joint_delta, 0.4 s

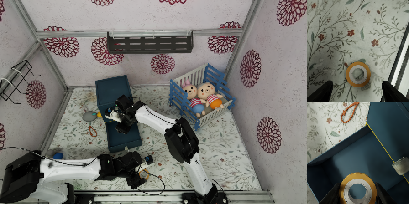R joints 45 124 106 -45 -13 -22, 340 99 108, 15 46 -87, 95 -31 -1, 52. L joints -70 84 42 -18 -1 -1, 117 -12 54, 19 -47 -86, -93 -36 -1, 79. Camera -139 -80 884, 64 0 -76, -1 -100 -1

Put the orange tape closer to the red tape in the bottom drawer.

R500501500499498500489 L499506507504508511501
